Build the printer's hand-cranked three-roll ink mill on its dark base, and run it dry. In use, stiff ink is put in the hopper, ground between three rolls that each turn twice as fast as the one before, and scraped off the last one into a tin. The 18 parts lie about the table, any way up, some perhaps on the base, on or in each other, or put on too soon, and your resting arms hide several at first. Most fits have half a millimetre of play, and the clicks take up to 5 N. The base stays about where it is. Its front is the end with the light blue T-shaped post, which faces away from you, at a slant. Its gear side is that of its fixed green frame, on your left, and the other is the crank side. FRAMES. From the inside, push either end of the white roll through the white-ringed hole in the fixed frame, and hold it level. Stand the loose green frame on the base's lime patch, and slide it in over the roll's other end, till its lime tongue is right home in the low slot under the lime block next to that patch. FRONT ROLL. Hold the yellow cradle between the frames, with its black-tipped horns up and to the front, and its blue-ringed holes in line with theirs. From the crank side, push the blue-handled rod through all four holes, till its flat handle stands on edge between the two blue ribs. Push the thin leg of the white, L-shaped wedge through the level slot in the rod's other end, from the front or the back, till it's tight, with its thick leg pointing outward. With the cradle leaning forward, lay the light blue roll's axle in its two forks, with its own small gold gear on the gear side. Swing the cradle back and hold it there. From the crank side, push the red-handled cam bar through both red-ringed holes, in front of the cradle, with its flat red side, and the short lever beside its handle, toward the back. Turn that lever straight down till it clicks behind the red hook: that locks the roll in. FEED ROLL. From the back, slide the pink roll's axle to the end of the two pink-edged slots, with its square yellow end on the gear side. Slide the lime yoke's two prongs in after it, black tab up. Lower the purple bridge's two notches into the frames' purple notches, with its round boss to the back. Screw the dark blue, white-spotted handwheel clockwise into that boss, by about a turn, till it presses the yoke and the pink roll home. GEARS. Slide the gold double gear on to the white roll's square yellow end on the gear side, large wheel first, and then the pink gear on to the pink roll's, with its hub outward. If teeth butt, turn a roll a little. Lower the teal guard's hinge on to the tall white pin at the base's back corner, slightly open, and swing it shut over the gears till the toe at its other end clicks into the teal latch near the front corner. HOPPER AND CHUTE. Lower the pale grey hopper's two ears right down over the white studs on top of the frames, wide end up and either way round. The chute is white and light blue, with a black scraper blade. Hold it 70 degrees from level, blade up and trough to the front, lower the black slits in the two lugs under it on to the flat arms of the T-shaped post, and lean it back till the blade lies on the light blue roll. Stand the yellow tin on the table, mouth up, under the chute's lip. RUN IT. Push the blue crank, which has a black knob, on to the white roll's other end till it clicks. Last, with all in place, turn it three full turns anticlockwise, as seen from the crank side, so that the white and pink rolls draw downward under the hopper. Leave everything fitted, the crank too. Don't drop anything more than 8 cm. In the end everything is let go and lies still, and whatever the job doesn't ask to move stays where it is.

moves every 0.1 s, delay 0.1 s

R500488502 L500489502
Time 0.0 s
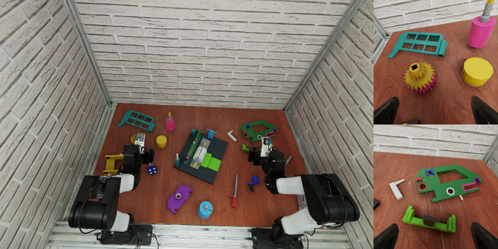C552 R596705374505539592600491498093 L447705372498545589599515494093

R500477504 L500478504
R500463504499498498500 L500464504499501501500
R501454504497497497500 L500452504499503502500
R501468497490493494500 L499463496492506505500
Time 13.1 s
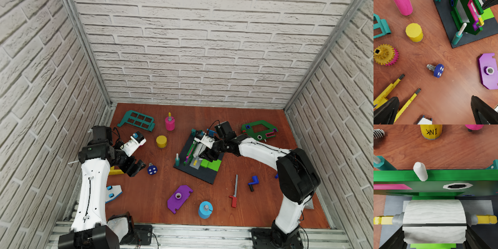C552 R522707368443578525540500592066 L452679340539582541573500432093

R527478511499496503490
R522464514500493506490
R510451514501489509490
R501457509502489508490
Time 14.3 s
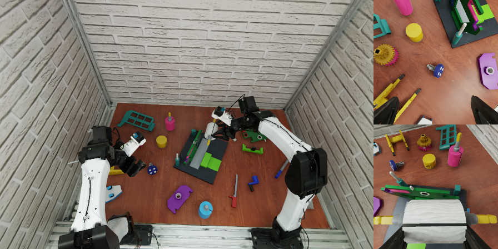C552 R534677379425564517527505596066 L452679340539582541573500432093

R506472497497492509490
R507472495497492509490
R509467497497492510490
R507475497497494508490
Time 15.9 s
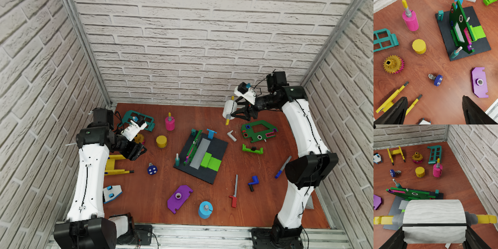C552 R551649387425561527529493595066 L456663348542580542577493436071

R504521512503506488490 L535481518488488485500
R490518508506500493490 L536482517488488485500
R481514503508496497490 L537483517488488485500
R477500498510492502490 L538484516488488485500
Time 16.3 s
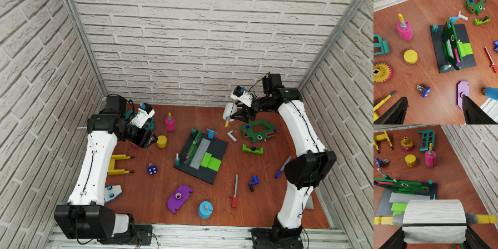C552 R552657390433568530532490594066 L467657355548579539580479444071

R477487494513490506490 L540485516487488485500
R477482492513488509490 L541485515488489486500
R475482487511486511490 L542485515488489486500
R472483484510484512490 L543486513488489486500
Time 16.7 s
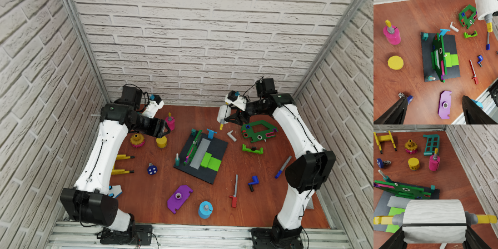C552 R546659389428563530526485595066 L479652360554577535581464454071

R472485482509484512490 L543487512488490487500
R473485479509483512490 L544489511488490487500
R475483477510483513490 L545490510488491488500
R476482476510483513490 L545491508488491488500
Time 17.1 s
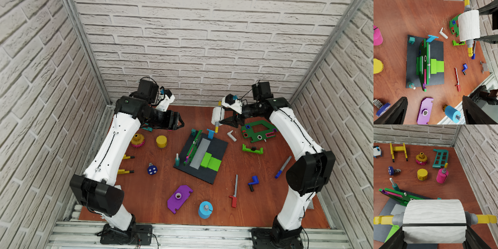C552 R538658385419554523515482597066 L493649363559575531580452464071

R477483474510484513490 L545493507488492489500
R479483475509485512490 L542496506489492490500
R482484477508487510490 L537498506491493491500
R485484481507489509490 L531499505492494493500
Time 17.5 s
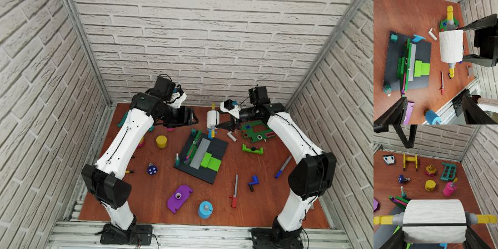C552 R533657378411544514505478597066 L507648364564572526577442474071

R489487485506492507490 L522498506495495494500
R491489483505493506490 L517500507497496496500
R491491483504494504490 L514504506499497497500
R491491482504495504490 L514506506499498498500
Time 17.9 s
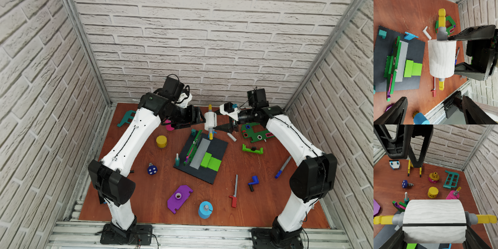C552 R530656375408539511500474597066 L513648365566571525575437480071

R491491484503495503490 L513508506
R493492485503496503490 L511511507
R493492487502496503490 L510513507
R494494486502497503490 L510513506499498500500
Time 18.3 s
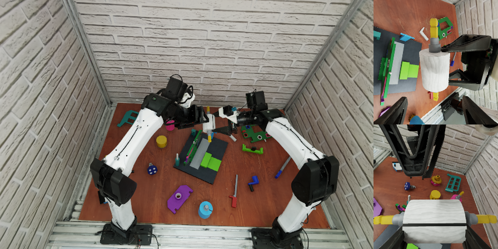C552 R528656372407537509498472596066 L516648366567570525574436480071

R494494487501497503490 L509513506
R495493489501497502490 L507512505
R496492492501498502490 L505509505
R497492494 L503509504
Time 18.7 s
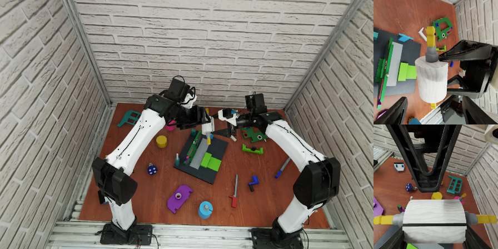C552 R527656370407536508497471596066 L518649366568569525574435481071

R498492494 L503509504
R498493494 L503509503
R498493494 L503509503
R498494494 L502508502
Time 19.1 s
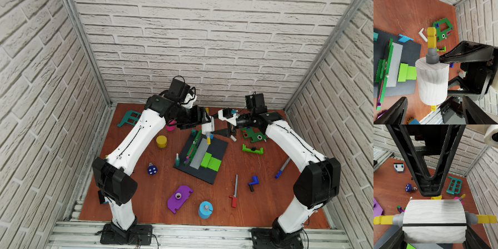C552 R527655370407535508497470595066 L518650367567569526574435481071

R499496495 L502505502
R500499497 L501502501
hold
R500502500
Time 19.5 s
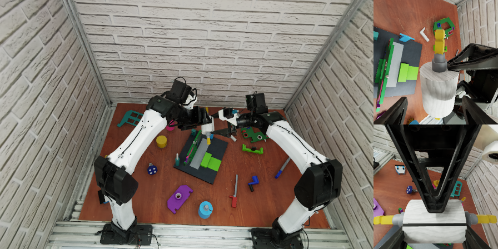C552 R526654368406534507496469595066 L519651367567570526574436482071

R500503500
R500502500
R500502500
R500502500
R500502501
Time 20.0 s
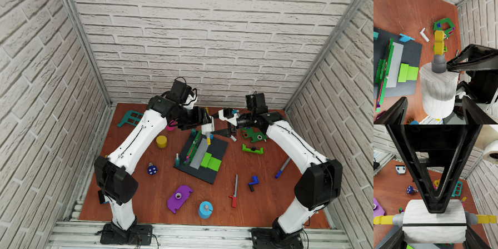C552 R526654368406534507496470595066 L519651367567570526574436482071

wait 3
L505504501
L510507502499501499500
L513509503
L512508504
L510507505
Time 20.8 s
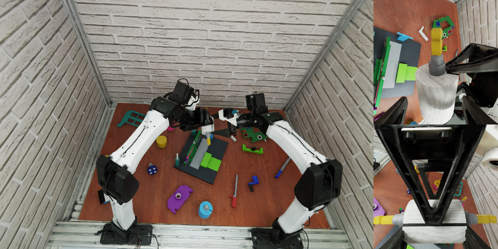C552 R526654368406534507496470595066 L521653367567570524574435482071

L508505505
L508505505
L506505505
L506506505
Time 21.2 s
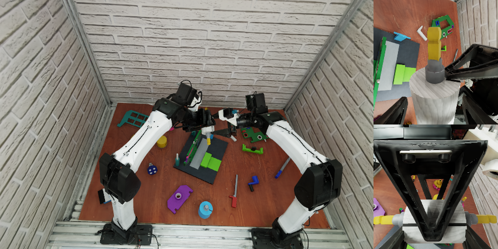C552 R526654368406534507496470595066 L524655367568570524574435482071

L506506506
L505505505
L503503504
L502502503
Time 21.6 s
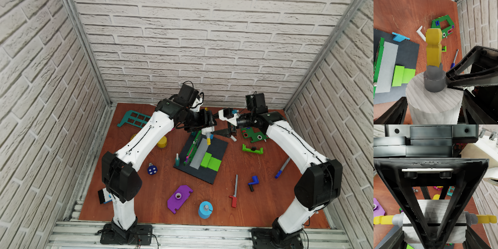C552 R526654368406534507496470595066 L525657368568570524574435482071

L501501502
L501501502
L501501502
hold
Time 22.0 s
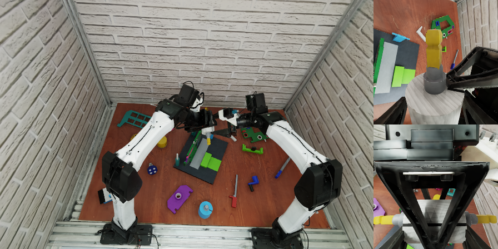C552 R526654368406534507496470595066 L525657369568570524574435482071

hold
hold
hold
L500499500500500500470
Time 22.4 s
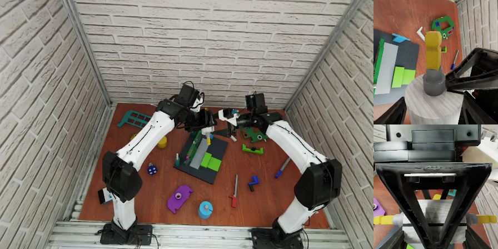C552 R526654368406534507496470595066 L526657369567570525574435482071

L500499500500500500470
L500499500500500500484
L500499500500501500489
L500499499500501500489
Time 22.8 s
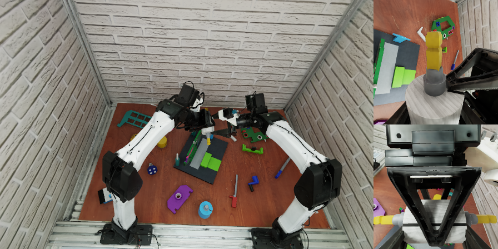C552 R526654368406534507496470595066 L525657369567570525574435483053

L500499499500501500489
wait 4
R500499500500500500516
R500499500500500500516
R500499500500500500512
L500494500
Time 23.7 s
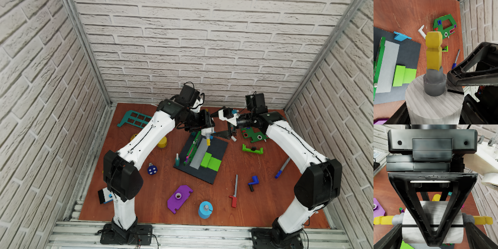C552 R526654368406534507496470595080 L525659369566571523575436484053

L501492501503500498490
L501492501503500498490
R511496499 L501492501503500498490
R522493498 L501492501503500498490
R531490497 L500493501502500498490
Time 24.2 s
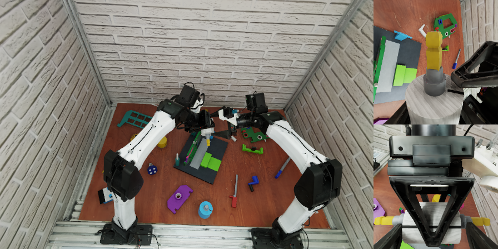C552 R527653368406534507496470595080 L525659369566571523575436483053

R536488496 L500493500
R536490492498501500500 L502500500499496499490
R535494490496503499500 L505506500495492501490
R539499488493509498500 L508514501491487502490
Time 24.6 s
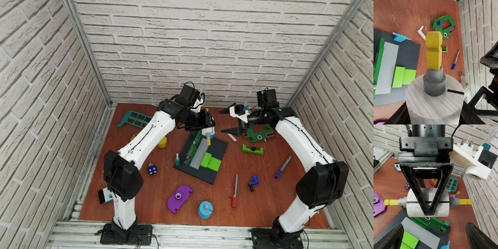C552 R537651370407535510498469595080 L526658369567570524574435483053

R543499488492513497500 L509523502488482504490
R533497487494511498500 L506523504489484504490
R533503487492514497500 L506530507488481505490
R536511489489517496500 L506537509486479506490
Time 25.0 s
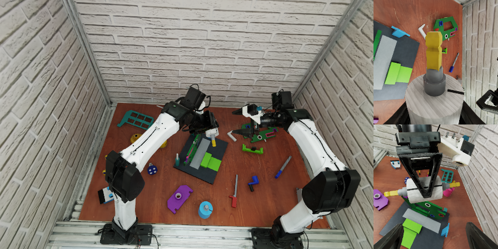C552 R549649369409537519509473596080 L529659368564572526575434495053

R542516488487521496500 L509544509484476506490
R547514490488524496500 L510546507484474506490
R545514488489524497500 L509545507485473506490
R543515488489524497500 L507545506486472506490
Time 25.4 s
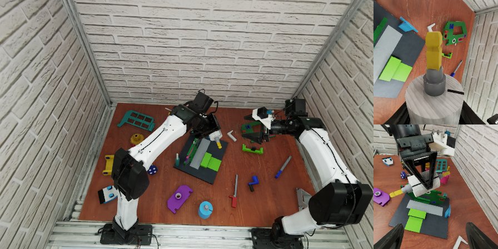C552 R561652365415542532526482595080 L534666368558577528576437516053

R541517488489524497500 L506547505486471507490
R540518488489525498500 L505549505487470507490
R539520486490525499500 L504549503488469507490
R539520485490525499500 L503548503489469507490
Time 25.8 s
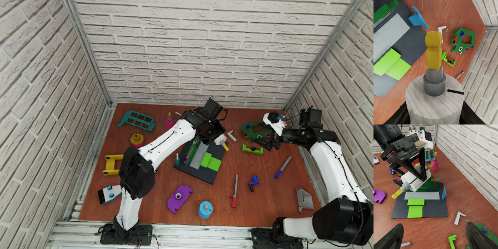C552 R573656361425547546547490588080 L538674368549581532571442539053

R538521485491525499500 L502547502490468506490
R537521485491525500500 L501548502491468506490
R532521485492523500500 L500547501493467506490
R528519487493520500500 L499548500494467506490
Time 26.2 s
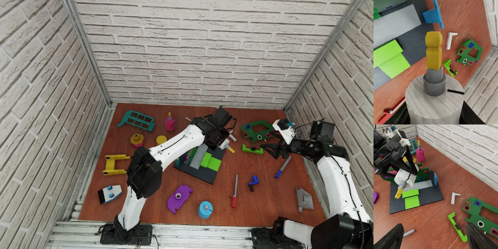C552 R584661356437551559567496574080 L542682367540584537560446560053

R518513492495514500500 L496550500496469506490
R512509496497509500500 L493549501497472506490
R507507499498505500500 L489544503498476506490
R505507498498504499500 L485538506498482506490
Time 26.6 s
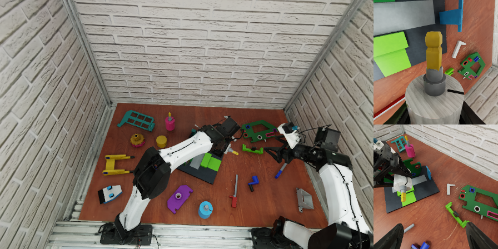C552 R589663354444553564575499566080 L545691365530586542544448573053

R505507498498503499500 L482534506499487506490
R504507498498503499500 L481532506499490506490
R503505498 L482530504499492507490
R502503498 L482523505499494506490
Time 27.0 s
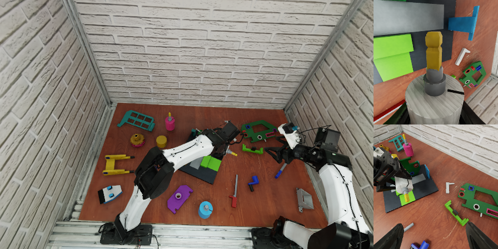C552 R590665354445554564576500565080 L544696365527586543538449577053

L481518506500494506490
L478518507499495506490
L477515506499495507490
L480512505499495506490
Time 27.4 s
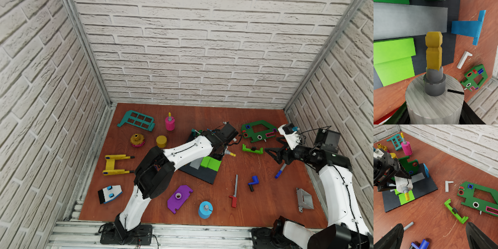C552 R590665354447555564577500564080 L543699366526586544537449578053

L483510503500496506490
L485510501500497506490
L485510500500497506490
L485509500499497506490
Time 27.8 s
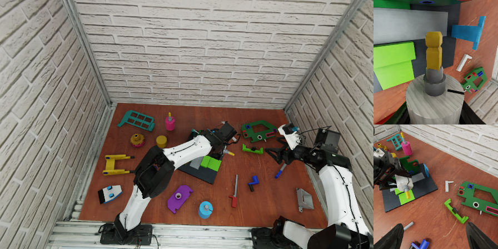C552 R590665354447555564577500564080 L542699367526586544536449578053

L485508500499497506490
L486507501500497505490
L487506500500497505490
L491504499499498504490
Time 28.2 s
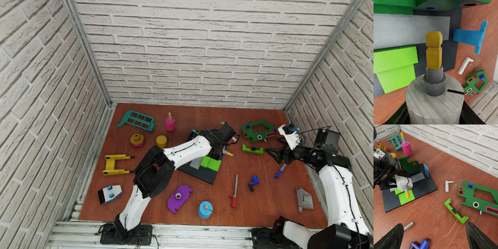C552 R590665354447555564577500564080 L540701367523587544536450579053

L496499500
L498498500
L498497500
L499497500
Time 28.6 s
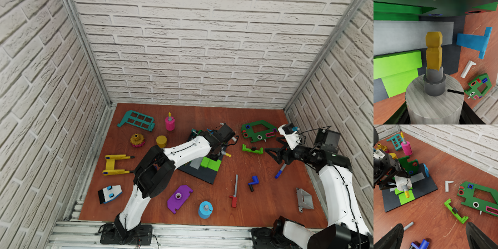C552 R590665354447555564577500564080 L539702367521587544537451579053

L499497501
L500498501
L502498502
L502498502
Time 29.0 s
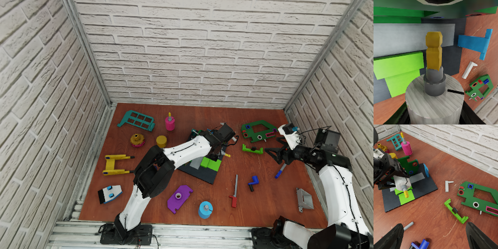C552 R590665354447555564577500564080 L538702367519588544537452580053

L502498502
L502499502
L503499501
L502499501
L502499501
L502499501
L502499501
L502499501
L502500501
